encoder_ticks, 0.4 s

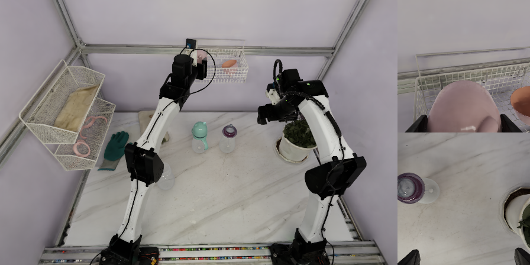R joints 9 112 130 -83 -1 0, 430 -229 273, 40 8 -91, 17 -98 -1, 90. L joints -22 137 151 -15 -5 -2, 632 61 414, 95 -31 -2, -30 -95 3, 65. Camera -143 82 870, 65 -3 -76, -2 -100 2
2148,3323,3525,1102,2040,2046,90,1792,3604,3769,1872,1995,2023,65

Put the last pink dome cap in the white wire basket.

2148,3323,3525,1102,2040,2046,90,1798,3616,3771,1865,1992,2024,60
